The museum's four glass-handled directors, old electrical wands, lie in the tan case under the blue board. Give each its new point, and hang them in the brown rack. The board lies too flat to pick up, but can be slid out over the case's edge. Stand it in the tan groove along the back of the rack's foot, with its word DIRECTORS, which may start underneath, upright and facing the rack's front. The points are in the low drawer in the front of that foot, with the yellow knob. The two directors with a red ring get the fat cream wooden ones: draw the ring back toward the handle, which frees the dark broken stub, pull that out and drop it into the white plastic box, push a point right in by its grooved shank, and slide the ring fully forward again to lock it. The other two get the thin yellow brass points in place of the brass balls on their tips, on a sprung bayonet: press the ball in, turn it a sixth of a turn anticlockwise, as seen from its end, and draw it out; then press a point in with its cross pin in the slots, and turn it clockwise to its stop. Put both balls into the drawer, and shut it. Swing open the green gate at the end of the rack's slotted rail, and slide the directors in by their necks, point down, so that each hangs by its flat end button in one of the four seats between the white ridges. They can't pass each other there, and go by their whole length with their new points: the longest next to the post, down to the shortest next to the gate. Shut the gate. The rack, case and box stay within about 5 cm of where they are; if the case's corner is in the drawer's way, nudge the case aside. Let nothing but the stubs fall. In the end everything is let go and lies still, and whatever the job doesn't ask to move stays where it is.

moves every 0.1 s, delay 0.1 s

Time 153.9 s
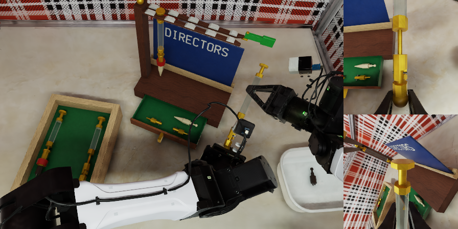C563 R550641341427527563552582525014 L538661311523564573591512460018

L505491510
L508488515
R499502499 L510485518
R497503497 L508487515
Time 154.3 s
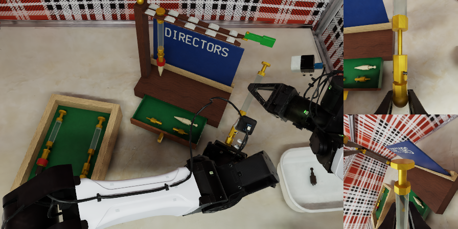C563 R551640342429527565553581525014 L539660313523566572590513459018

R496504496 L505488511502499498500
R494505495497497501490 L504489508503498497500
R494505495497497501490 L505489508503498496500
R495505495497497501490 L505489509503498496500
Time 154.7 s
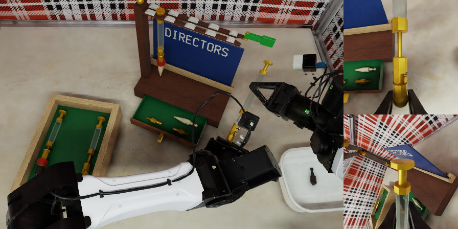C563 R552640342430526566554581525014 L539660314522567571590514458018

R495504495497498501490 L505488509503498496500
R495504495498498501490 L505488508500502490500
R495503495498498501490 L506488508496506483500
R495503495498498501490 L506489507493510477500
